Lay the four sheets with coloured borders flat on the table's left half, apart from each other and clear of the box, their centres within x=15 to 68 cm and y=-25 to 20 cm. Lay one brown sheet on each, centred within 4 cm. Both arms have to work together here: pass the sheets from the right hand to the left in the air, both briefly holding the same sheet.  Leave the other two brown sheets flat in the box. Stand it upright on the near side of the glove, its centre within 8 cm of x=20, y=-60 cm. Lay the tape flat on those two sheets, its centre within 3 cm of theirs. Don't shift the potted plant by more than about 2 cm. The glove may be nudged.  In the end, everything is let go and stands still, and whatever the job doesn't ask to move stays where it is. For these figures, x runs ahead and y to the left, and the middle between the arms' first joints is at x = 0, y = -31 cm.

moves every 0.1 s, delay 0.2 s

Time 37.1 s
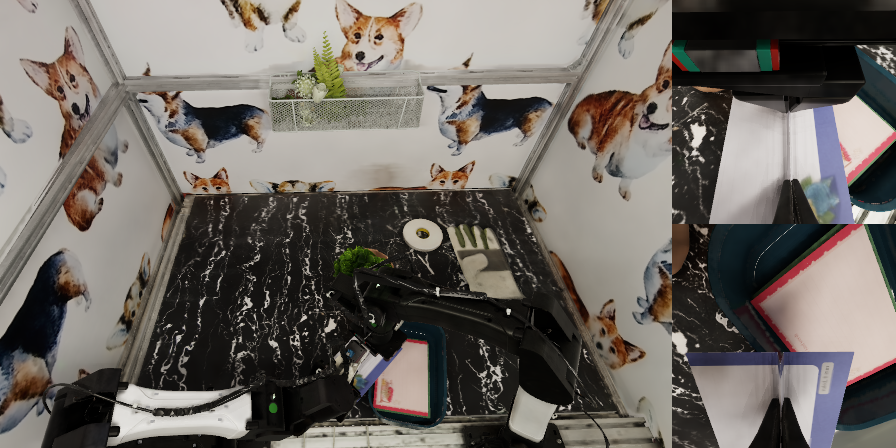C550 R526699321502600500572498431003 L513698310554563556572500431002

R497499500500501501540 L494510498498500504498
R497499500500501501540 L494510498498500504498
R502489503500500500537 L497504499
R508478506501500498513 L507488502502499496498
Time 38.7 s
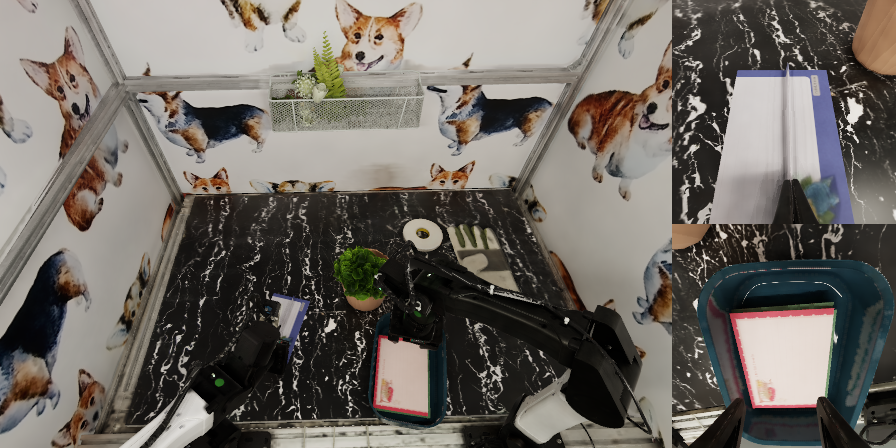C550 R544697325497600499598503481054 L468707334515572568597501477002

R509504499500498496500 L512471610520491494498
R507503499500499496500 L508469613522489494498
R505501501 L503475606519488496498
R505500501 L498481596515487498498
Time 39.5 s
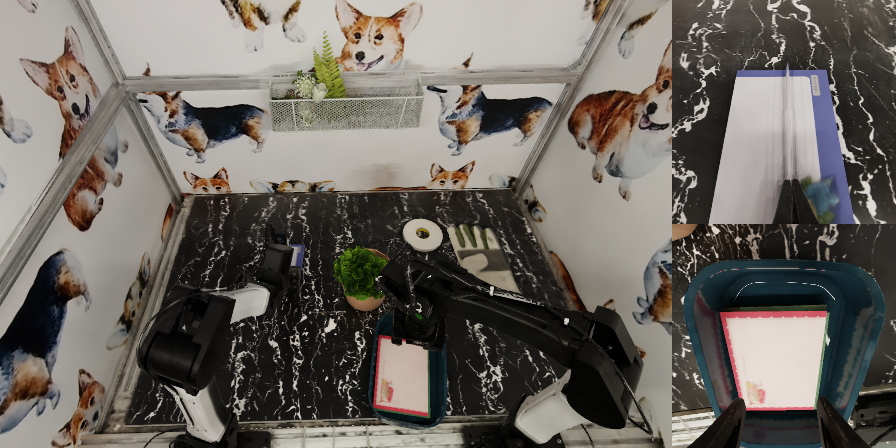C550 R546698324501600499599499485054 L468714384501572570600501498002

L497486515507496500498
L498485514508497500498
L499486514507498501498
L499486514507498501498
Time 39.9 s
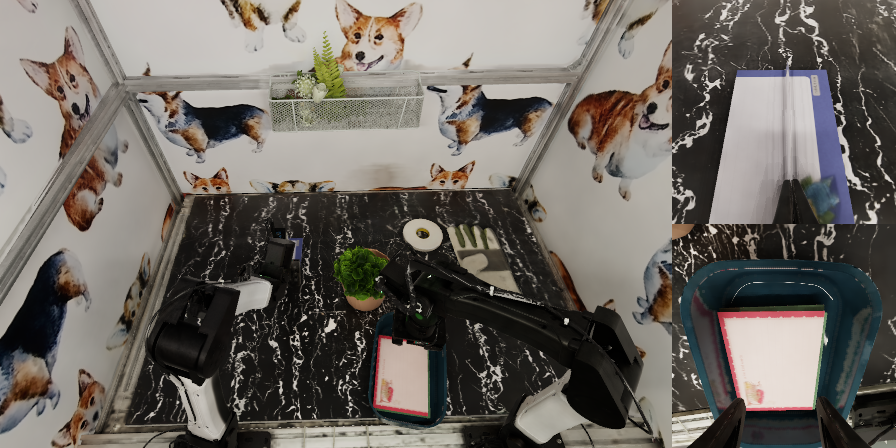C550 R547698324501600499599499485054 L468714387499571571600501501002

L499487513507498500498
L500491509505499500498
L500496504
hold
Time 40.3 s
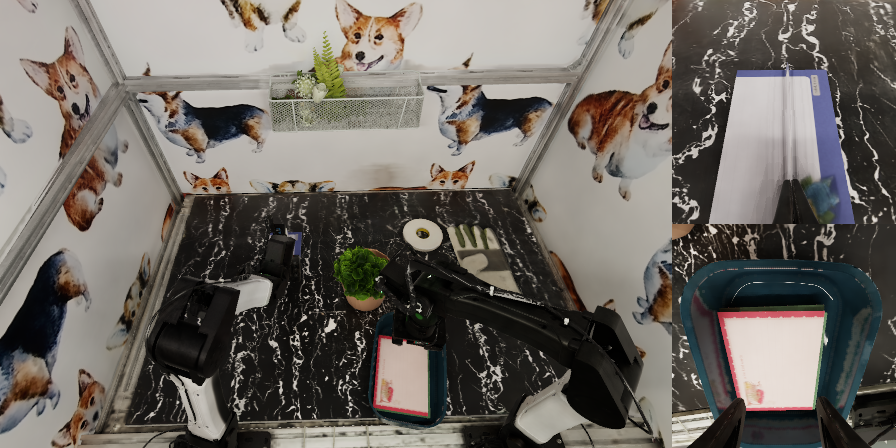C550 R547698324501600499599499485054 L467711390497567574600501503002

hold
hold
hold
hold
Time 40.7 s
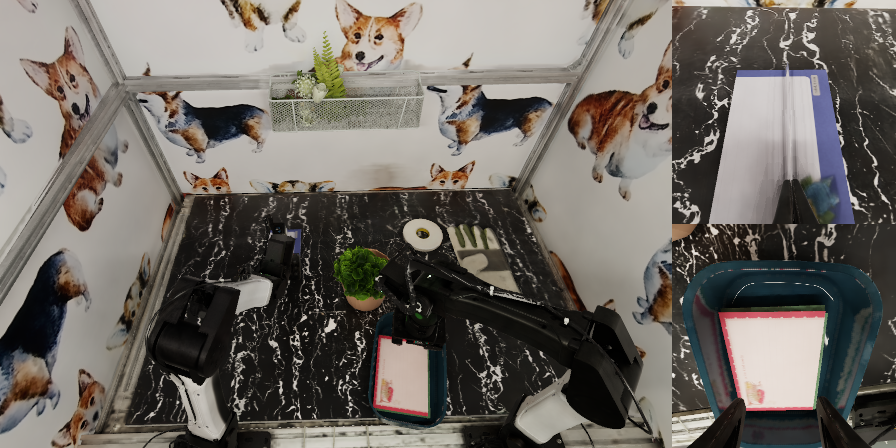C550 R547697324501600500599499485054 L467710391497566575600501504002

R500508500 L500505510
R500516501 L499509519
R499534503500499500500 L499516535
R499549504 L499520544
R498549505 L501520537
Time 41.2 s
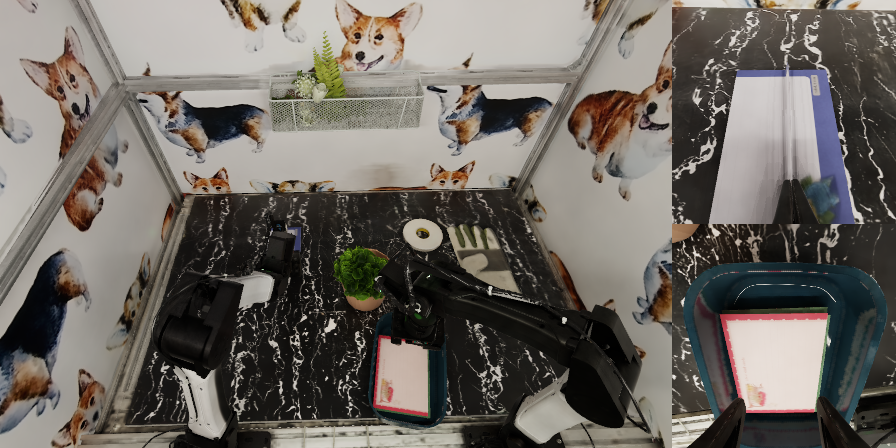C550 R546699324501600500599499485054 L467712395496566575600501505002

R496541507502498501500 L503518524
R494528507503497503500 L504515508500503500498
R495523505503497503500 L505514503500503499498
R499520502502498502500 L504509501
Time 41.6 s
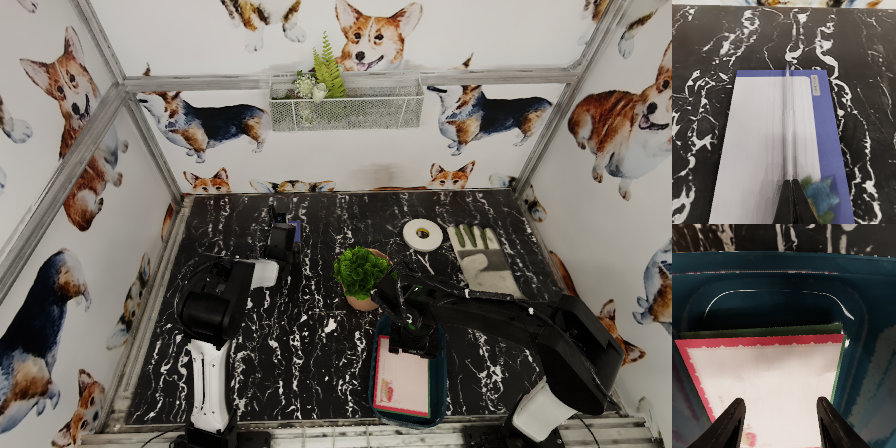C550 R547713325503600497599496484054 L466719406495566575600501506002

R502519500 L504506501
R502514499 L503505499499503500531
R502510499 L503504498499503500531
R503508498500498500495 L503495498499502500520
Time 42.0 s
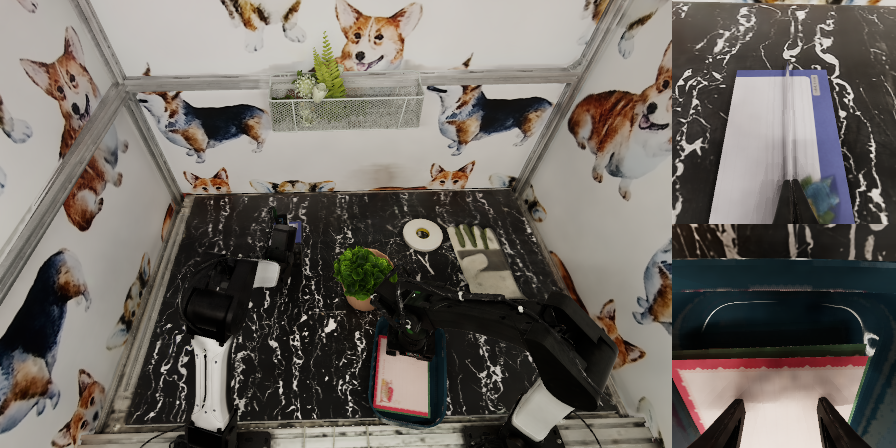C550 R546718326501600499599499485054 L466721408495566575600501506007

R504508497500498499495 L503487498
R504508497500498499493 L503467495499503499500
R504508497500498499495 L504447492499503499500
R505507497499498499488 L509437475501507499500
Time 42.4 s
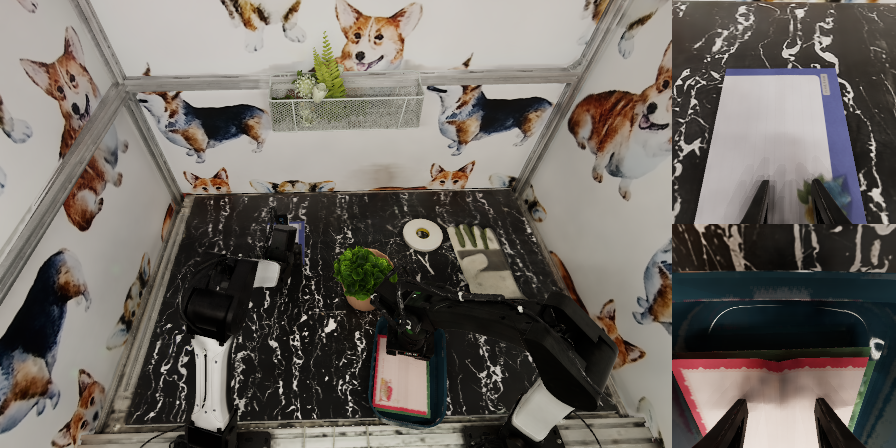C550 R545718326500600500599500485049 L466721407495566575600501505032

R505506496499498498490 L513437461502509499500
R505506496499499498460 L518460439500513500500
R505506496499499498464 L522486425496516501500
R505506496499499498487 L525501420494518502500
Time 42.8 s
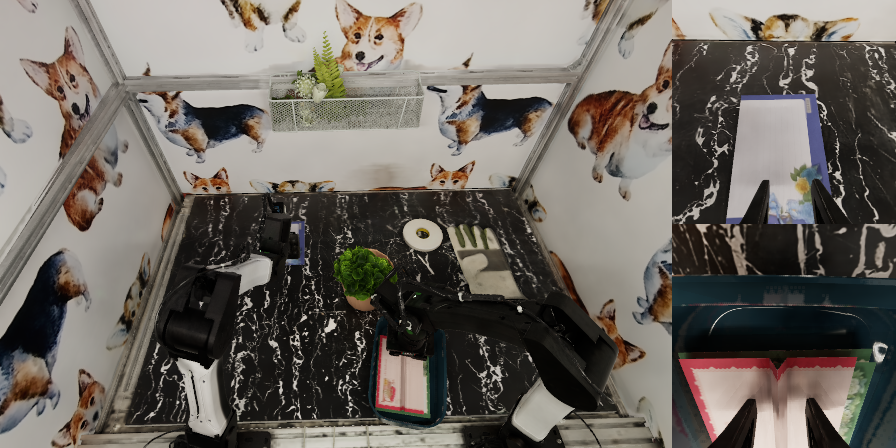C550 R545719326500600500599500486025 L467702402499563578600500502032

R505505495 L525500422495518501500
R505494495 L524494424497518501500
R505483496 L524491424499518500500
R504460496499500498499 L523493424498518500500
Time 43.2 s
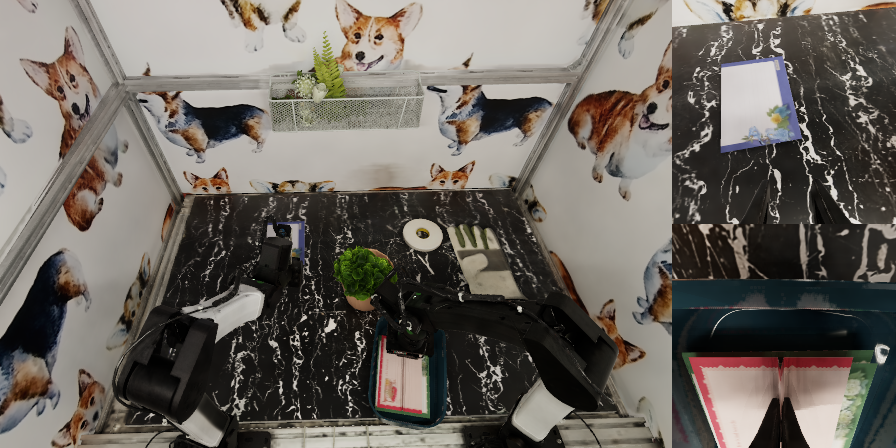C550 R545719326499600501599501486003 L473700379510565575599501486032

R502437497499501498499 L521497423497517501500
R486435497500512500499 L519500422496516502500
R475445494501523501499 L517503421496516502500
R464470484498538499499 L513506421495514503500
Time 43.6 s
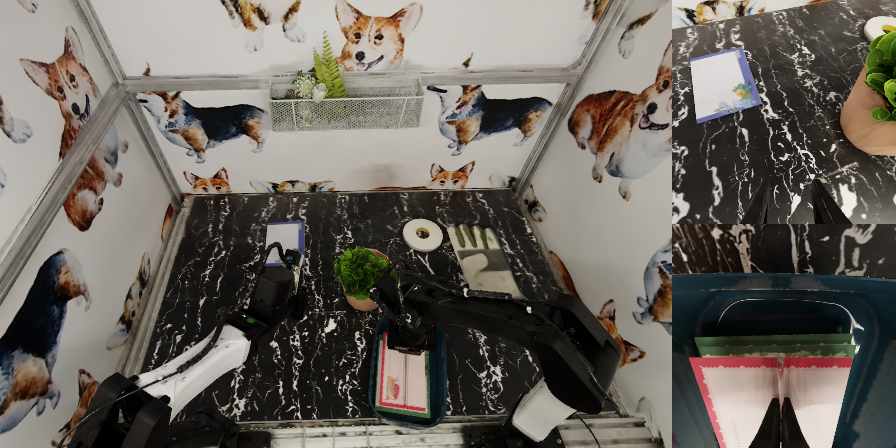C550 R545710327501600500599499485003 L482693357525562574595500468032

R455487479497550498499 L509508423494512504500
R459495483497548498499 L506510427494510505500
R467494488499543499499 L502512431494508506500
R483491494500531500499 L495515448495504506500
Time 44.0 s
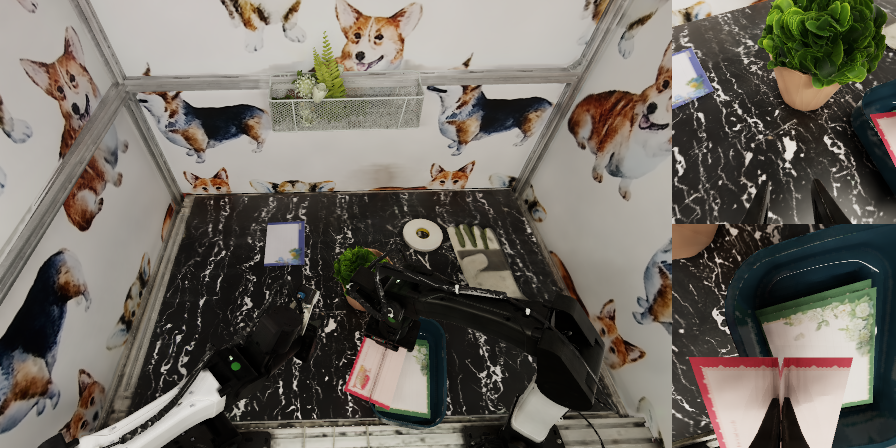C550 R531701324500600500590500457003 L492689333542560568585499448032

R493490498500520500499 L489516463496500507500
R498491498500511500499 L485514484497495506500
R499492498500506500499 L485512494498494505500
R498491499500504500499 L487508499499495503500
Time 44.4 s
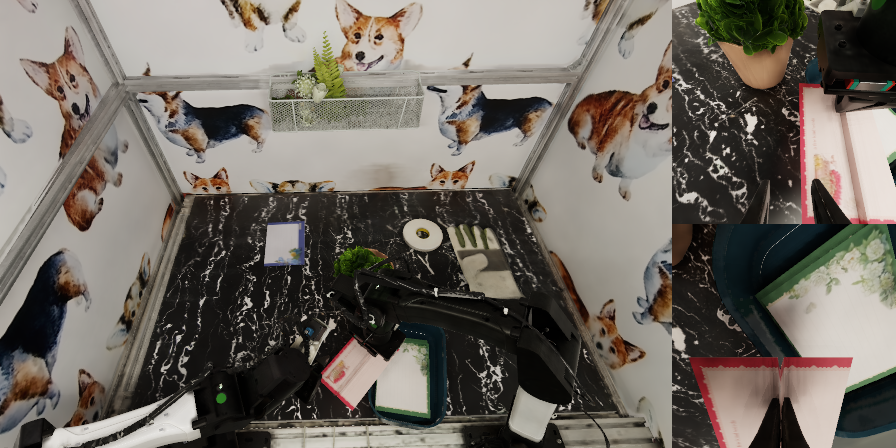C550 R525701322501600499575499434003 L496689315549563561578499438032

R498491499 L490506499499496502500
R498493499 L492506499499498502500
R500497498 L492505499
R501499497 L494505499
